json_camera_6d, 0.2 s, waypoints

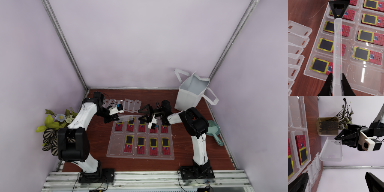R -26 135 865, -98 14 -14, 1 -65 -76, 94. L -180 151 838, 58 43 69, 21 74 -64, 12. Camera 903, 3 -65 -76
{"right": {"position": [-0.026, 0.135, 0.865], "rotation": [0.192, 0.745, -0.639, 0.014, -0.653, -0.757], "gripper": 0.094}, "left": {"position": [-0.180, 0.151, 0.838], "rotation": [0.787, -0.515, -0.339, 0.210, 0.741, -0.638], "gripper": 0.012}}

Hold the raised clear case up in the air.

{"right": {"position": [-0.050, 0.141, 0.869], "rotation": [0.182, 0.743, -0.644, 0.009, -0.656, -0.755], "gripper": 0.094}, "left": {"position": [-0.177, 0.148, 0.832], "rotation": [0.770, -0.531, -0.354, 0.213, 0.737, -0.641], "gripper": 0.008}}
